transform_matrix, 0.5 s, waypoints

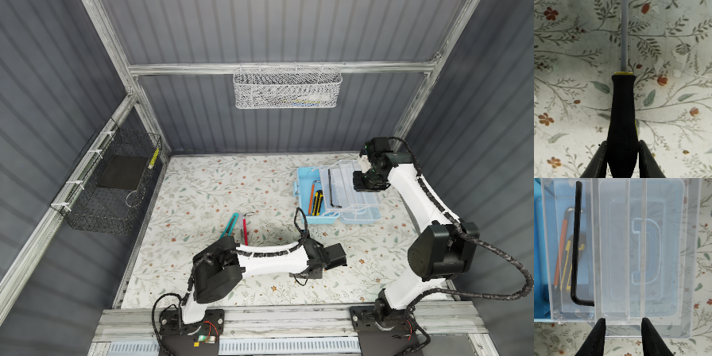R 390 -288 190, 36 0 -93, -3 -100 -1, 29. L 147 -60 56, 27 -2 -96, -8 -100 0, 24. Camera -122 54 884, 63 0 -77, -2 -100 -2
right matrix: 0.932 -0.034 0.361 0.390 -0.036 -0.999 -0.001 -0.288 0.361 -0.012 -0.932 0.190; gripper: 0.029
left matrix: 0.961 -0.076 0.267 0.147 -0.074 -0.997 -0.018 -0.060 0.268 -0.002 -0.964 0.056; gripper: 0.024

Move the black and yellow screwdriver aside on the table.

right matrix: 0.936 -0.035 0.351 0.390 -0.035 -0.999 -0.005 -0.287 0.351 -0.007 -0.937 0.189; gripper: 0.030
left matrix: 0.956 -0.056 0.290 0.149 -0.057 -0.998 -0.005 -0.064 0.289 -0.011 -0.957 0.030; gripper: 0.000
